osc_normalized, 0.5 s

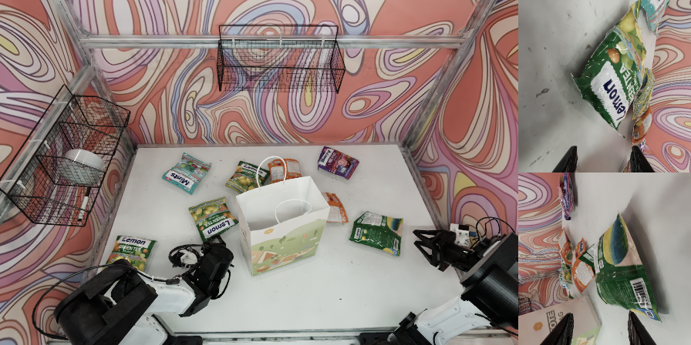R 269 -419 88, 73 50 -47, -39 -27 -88, 40. L 278 182 52, 87 0 -49, 49 -3 87, 40. Camera -124 60 880, 64 -1 -77, -2 -100 0

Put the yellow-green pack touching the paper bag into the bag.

[0.000, 0.000, 0.000, 0.000, 0.000, 0.000, 0.16, -0.001, 0.000, -0.079, 0.001, -0.017, -0.004, 0.16]
